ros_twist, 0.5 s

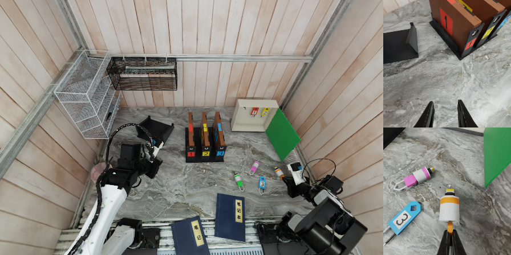R 217 -381 61, 73 24 -64, 32 -95 1, 5. L 263 213 193, 60 -40 -70, -56 -83 -1, 28. Camera -106 90 878, 62 -3 -78, -4 -100 1

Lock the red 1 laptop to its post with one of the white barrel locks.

right_twist: {linear: {x: -0.013, y: 0.066, z: 0.042}, angular: {x: 0.18, y: -0.01, z: 0.17}}
right_gripper: {position: 0.000}
left_twist: {linear: {x: -0.021, y: -0.029, z: 0.025}, angular: {x: -0.21, y: 0.00, z: -0.14}}
left_gripper: {position: 0.052}
